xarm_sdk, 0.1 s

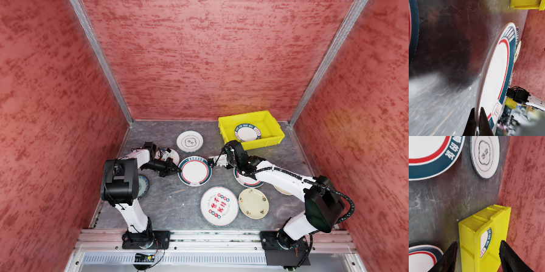R 365 -52 159, 72 26 -64, 62 17 77, 48. L 304 185 78, 4 -82 -57, 7 -57 82, 5. Camera -121 59 889, 64 -1 -77, 0 -100 1
right.set_servo_cartesian([364.9, -52.2, 159.2, 129.7, -2.2, 107.9])
right.set_gripper_position(446)
left.set_servo_cartesian([304.4, 185.0, 78.0, 124.9, 1.7, 4.1])
left.set_gripper_position(48)

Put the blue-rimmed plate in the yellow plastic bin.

right.set_servo_cartesian([333.1, -43.5, 162.7, 124.5, -1.4, 113.6])
right.set_gripper_position(454)
left.set_servo_cartesian([336.0, 168.1, 95.7, 123.3, 1.2, 4.2])
left.set_gripper_position(0)
